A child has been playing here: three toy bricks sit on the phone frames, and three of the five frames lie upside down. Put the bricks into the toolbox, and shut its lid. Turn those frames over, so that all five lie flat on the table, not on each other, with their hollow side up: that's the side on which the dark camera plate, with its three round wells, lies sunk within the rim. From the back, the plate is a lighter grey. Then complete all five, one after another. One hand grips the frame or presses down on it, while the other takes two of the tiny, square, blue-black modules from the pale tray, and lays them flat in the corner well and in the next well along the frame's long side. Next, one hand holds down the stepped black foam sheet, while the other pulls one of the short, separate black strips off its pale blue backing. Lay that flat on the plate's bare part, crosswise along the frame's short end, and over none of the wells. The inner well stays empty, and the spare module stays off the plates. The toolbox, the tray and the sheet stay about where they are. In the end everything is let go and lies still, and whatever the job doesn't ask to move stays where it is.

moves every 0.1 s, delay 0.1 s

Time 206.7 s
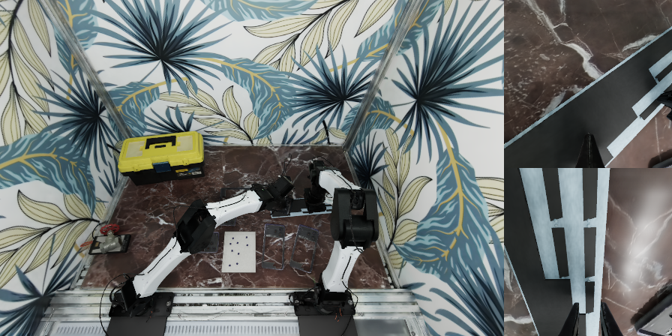C551 R562716365499600501509501400019 L537718371547582532583472451000

hold
hold
L499502499
hold
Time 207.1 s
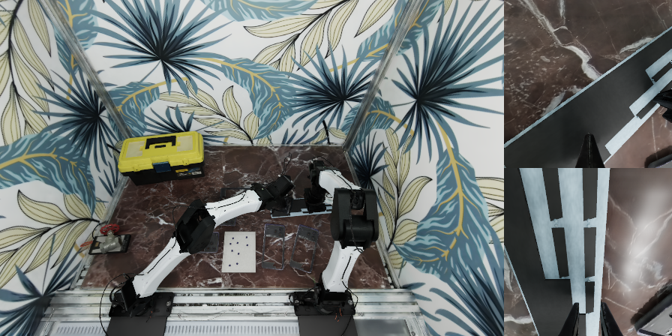C551 R562716365499600501509501400019 L537717371547582532583472451000

R499502500
R499504500
R499506500
R500507501
R500507502
R500506502
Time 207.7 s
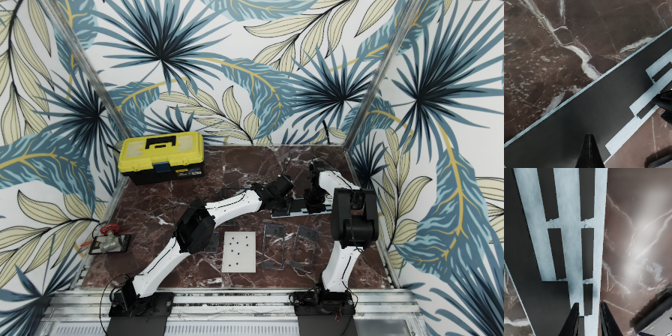C551 R562717365499600501509501400019 L537717371547582532583472451000

R499506502
R499505501
R500505500
R500505500
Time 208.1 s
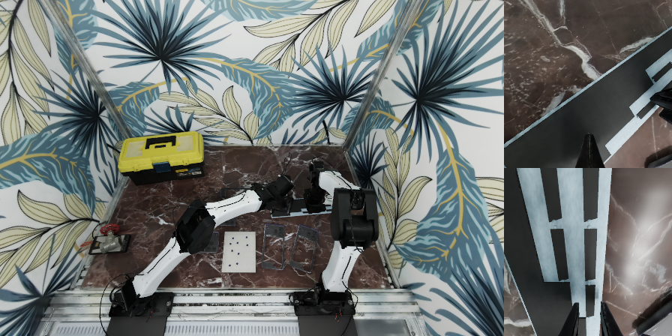C551 R562717365499600502509502400019 L537717371547582532583472451000

R499505500
R499505500
R500504500
R500502500
hold
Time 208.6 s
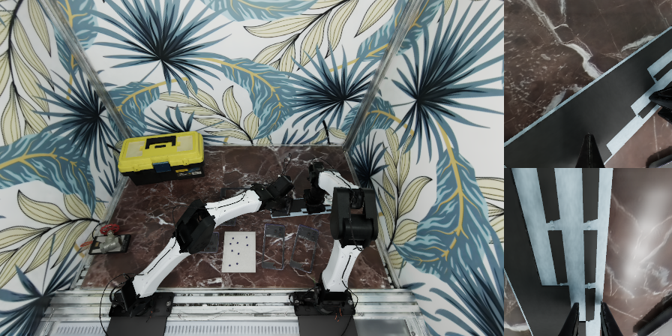C551 R562718365499600501509501400019 L537717371547582532583472451000

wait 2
R500504499498500500500 L500503500499500501500
R500507498497500500500 L500507500
R500509497496500500500 L499510499
R500508497497500500500 L499514499
R500508497497500500500 L498517498
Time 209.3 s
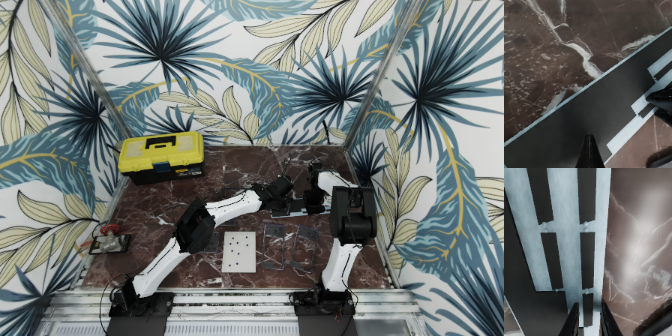C551 R562720365499600499509499400019 L536718370547582532583472451000

R500508497497500500500 L497517498
R500508497497500500500 L499512499
R500508497497500500500 L499510500
R500508497497500500488 L499510499
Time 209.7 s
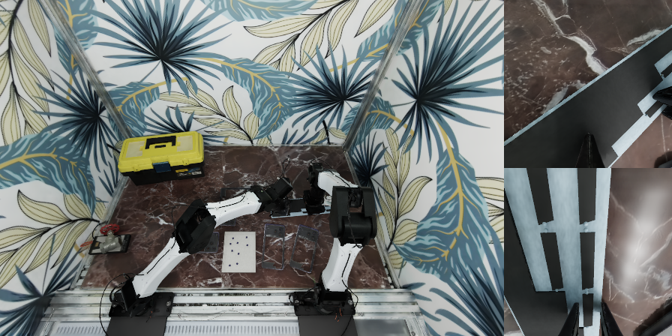C551 R562720365499600499509499400019 L536720370547582532583472451000

R500508497497500500488 L499510499
R500508494496500500495 L498510499
R500508493495500500500 L498510499
R500508493496500500500 L498510499
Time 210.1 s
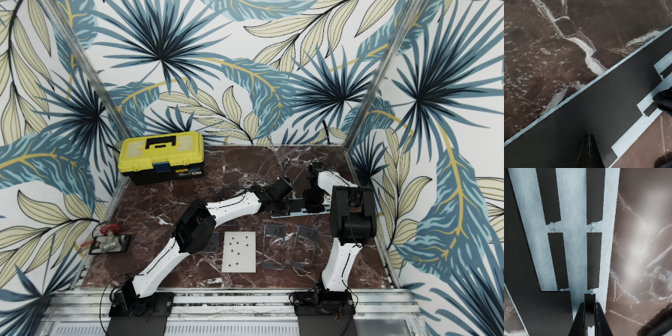C551 R562720366499600500509501400008 L536720370547582532583471451000

R500508493496500500500 L498510499
R500500495499500500500 L498510499
R500491497502500500500 L498509499
R500483500504500500500 L498509499
R500475502507500500500 L498509499
R500467505510500500500 L498509499
R500461506512500500500 L498509498498500503500
R499460507513500500500 L497509498498500503500
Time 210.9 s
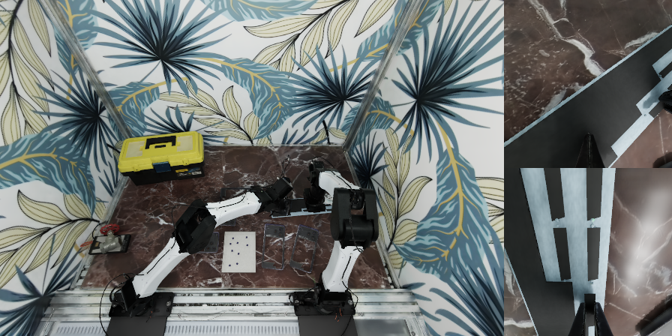C551 R562716367500600505509505401008 L536720370548581533582471451000

R499463506511500500500 L498508498498500503500
R499475503507500500500 L498508498
R499483501504500500500 L497508498
R499488501503500500500 L499503499
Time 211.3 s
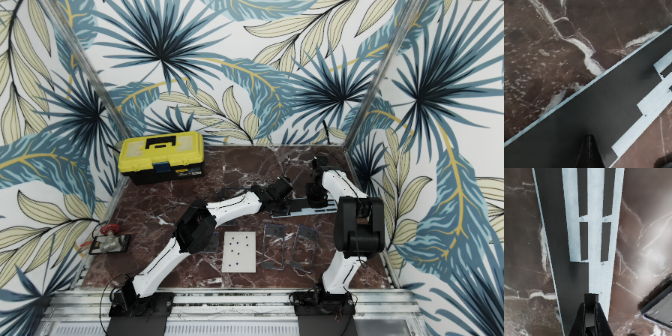C551 R562708369500599514509514401008 L536720370547582532583471451000

R499489501 L501498500
R499489501503500500500 L502481501501500499500
R499489501503500500500 L502464501503500496500
R499489501 L503447502505500493500
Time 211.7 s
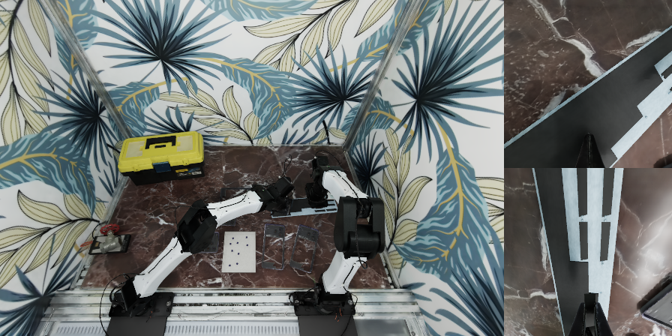C551 R562708368500599515509515401008 L537720371546583531583472452000

R499492501 L504431502507500490500
R499496501 L504415503509500487500
L507401506511500484500
L486410507509495484500
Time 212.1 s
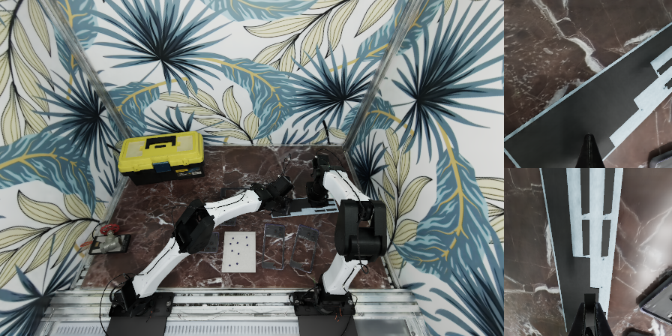C551 R562705368500599517509516402008 L535717370546583531583473452000

L462427505505491486500
R478498510500484499500 L436449503501486489500
R457497519499468497500 L428457509501483488500
R439497526499454495500 L427460511501481486500
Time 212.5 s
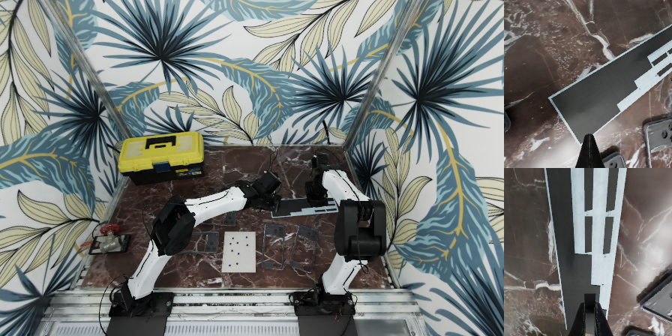C551 R559704370500598518515518403008 L519707367544584532586470459000

R435505525496448494500 L431460510502481485500
R439509520495446492500 L433461509502482484500
R442509519495445491500 L433463508503482484500
R442508519495444491500 L432467508502482485500
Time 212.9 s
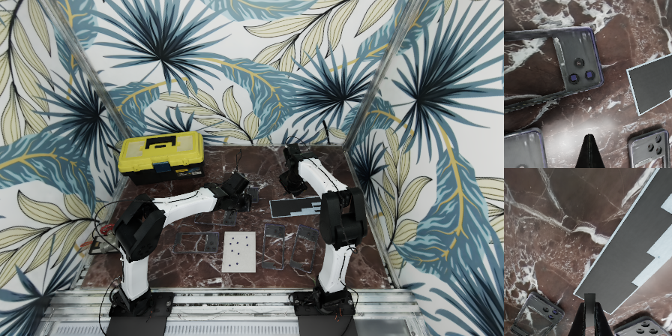C551 R536701381495598518561517423008 L491709367538586534592467480000

R441507520495443491500 L431470507502482486500
R442509519495443491500 L431473507502483486500
R443511516495443491500 L429476505502483486500
R457522508492452491500 L428478505503484487500
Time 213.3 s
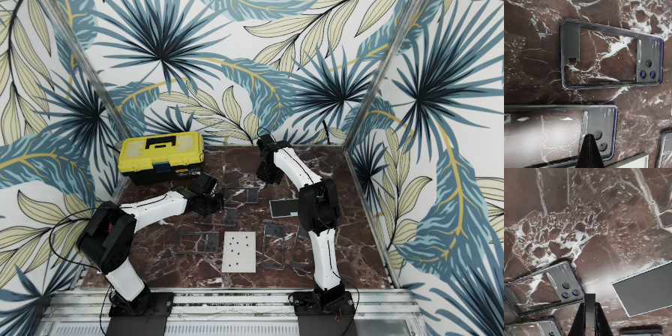C551 R514698392492598517593513467008 L464710366535587535592461503000

R470531502490461491500 L429480504503484487500
R491545492486475490500 L457477506506491490500
R503553488484486491500 L485476506508498492500
R509547486486493492500 L505475507509503495500
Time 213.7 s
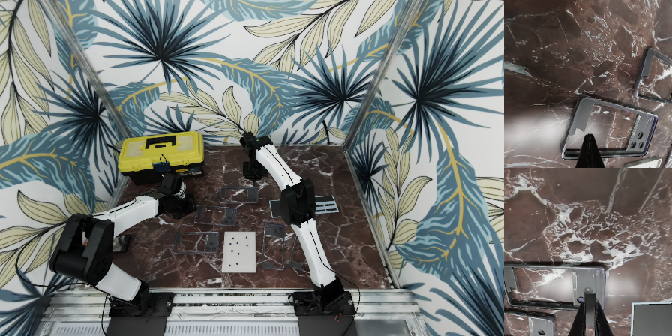C551 R502704395494599511600506501008 L440711366534587537586456524000

R507537490489496495500 L510475506509504495500
R505524495494497497500 L507476507510503496500
R504518497496498498500 L506476507510502497500
R503516498496498499500 L505478507509502497500
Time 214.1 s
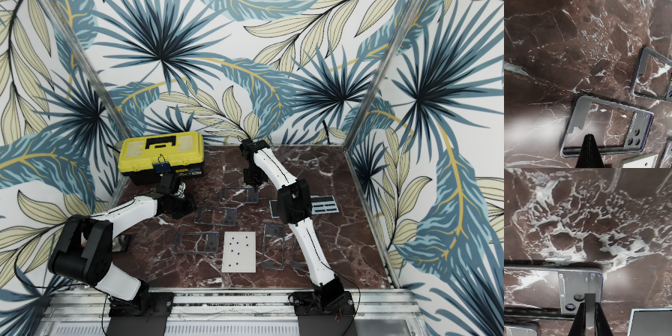C551 R503711393498600502600502504008 L440710366536586536586454523000

R503516498496498499500 L504484506507501498500
R503516498496498499500 L502493504504500499500
R503516498496499499500 L500499502
R502515498496499499500
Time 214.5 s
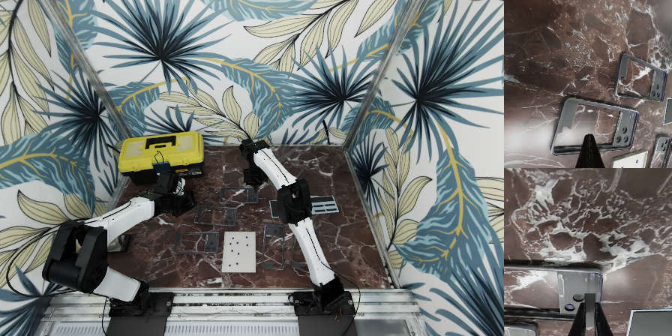C551 R503712393498600502600502505008 L442705368539582542585450518000

R501511498
R500505499
hold
R499496501
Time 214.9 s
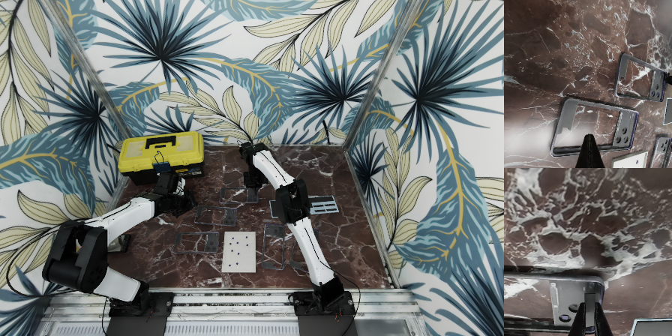C551 R503716392500600499600500507008 L442705368539582542585450518000

R499497500
hold
hold
hold
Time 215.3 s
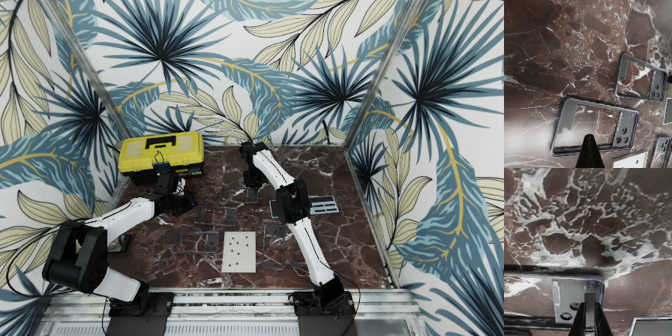C551 R503715392500600499600501507008 L442705368539582542585450518000

R500503499
R499506498
R499508498
R499508500
R498503504503501501500
R498500505503501501500
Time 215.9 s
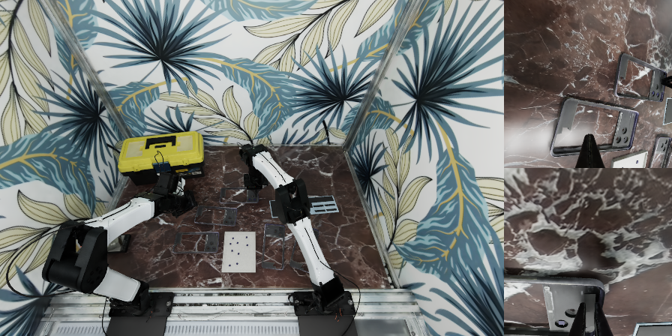C551 R504719390501600496600499507008 L442705368539582542585450518000

R497497505504501502500
R498496505504501502500
R498496505504501501500
R498496505503501501500
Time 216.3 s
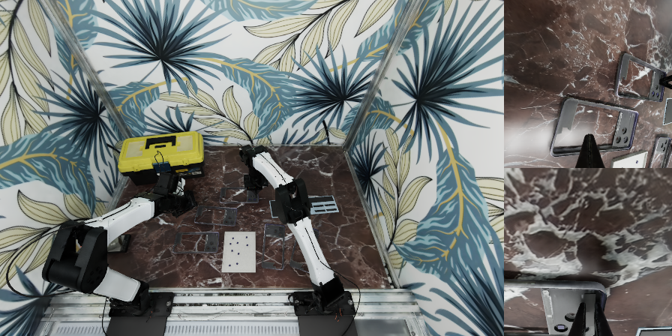C551 R504719390501600496600500507008 L442705368539582542585450518000

R498496505503501501500
R498496505503501501500
R498496505503501501500
R498496503
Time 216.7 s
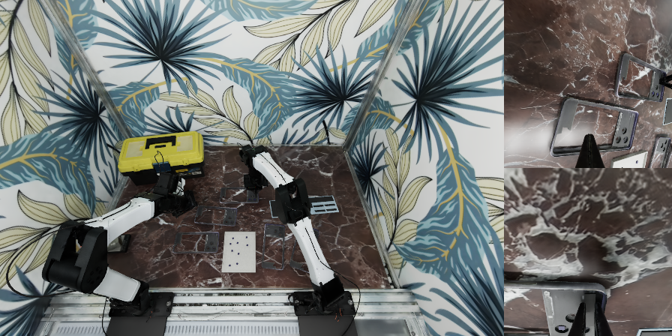C551 R504719391500600497600500507008 L442705368539582542585450518000

R499496502
R499496501
R500496501
R501496500
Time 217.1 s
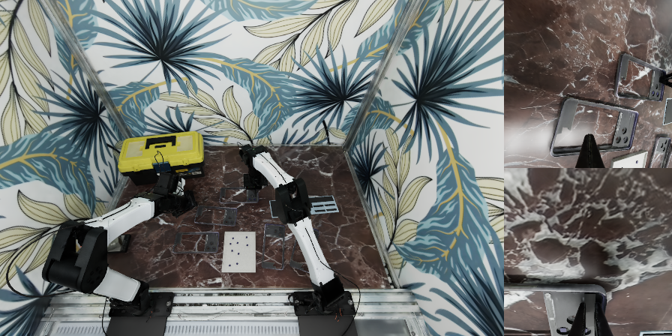C551 R503719392499600499600501506008 L442705368539582542585450518000

R501497499
R501497499
R501497499
R501498499
hold
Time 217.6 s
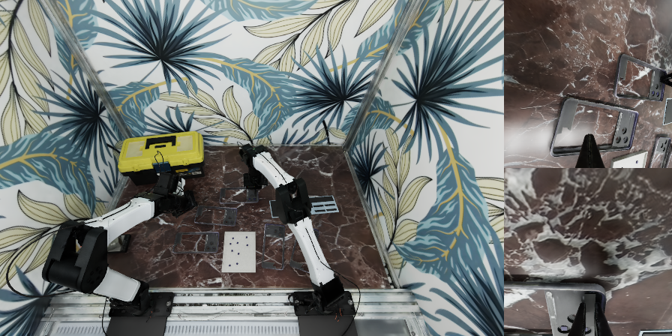C551 R503719392499600500600501506008 L442705368539582542585450518000

hold
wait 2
R500499499499499500508
R500499499500499500508
R500499500500500500505
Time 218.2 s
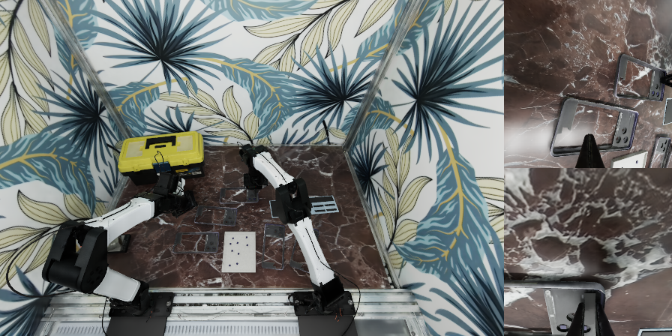C551 R503718392499600499600501506012 L442705368539582542585450518000

hold
hold
hold
R499483502504500502500 L501502503506500498500
R498465504507500504500 L502503507512500497500
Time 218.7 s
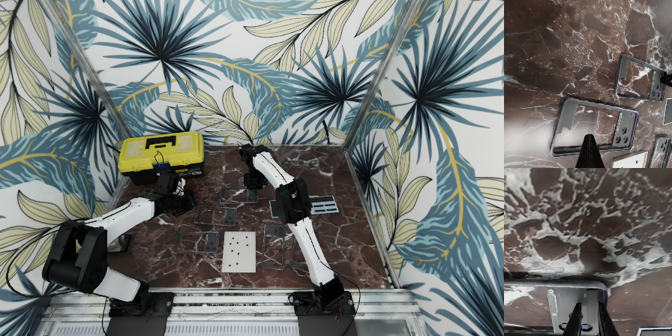C551 R503718392499600499600501506015 L442705368539582543585450518000

R497450506511500506500 L502514506508500498500
R495442508513500507500 L503519508502500499500
R490459487509499506500 L503514510
R484480467505499505500 L502515507498500500500
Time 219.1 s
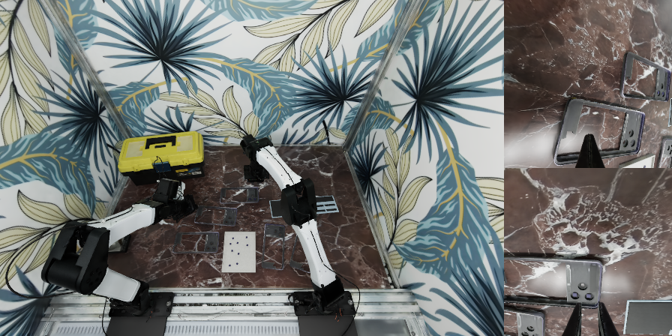C551 R503702393494599511600506506015 L442710367540580545584449516000

R474502442500499503500 L502510505
R463510434501499504500 L501508504
R458512431502499505500 L501509503499501500500
R460512432502501506500 L501510502498500501500
